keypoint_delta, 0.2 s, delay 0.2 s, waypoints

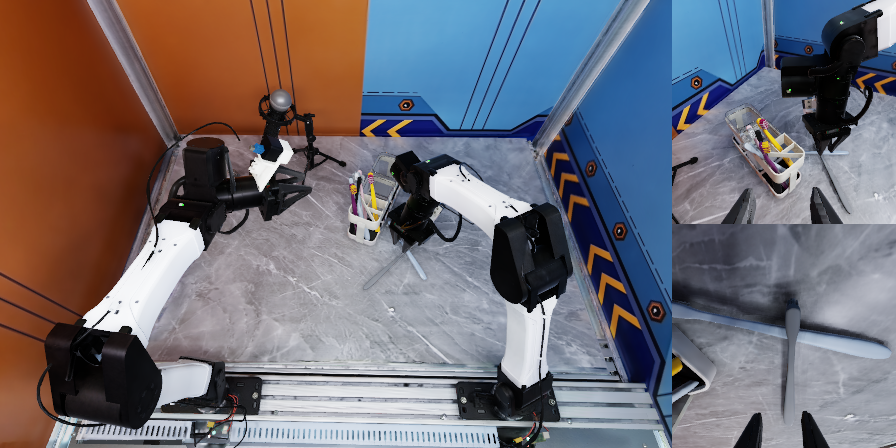R 157 775 431, -16 98 -12, 67 1 -74, 24. L -69 555 441, 87 28 40, 42 -1 -91, 34. Camera 849, 0 85 53, 100 0 0

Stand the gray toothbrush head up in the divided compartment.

R505546500504501493498499500 L499500501501500499502500499
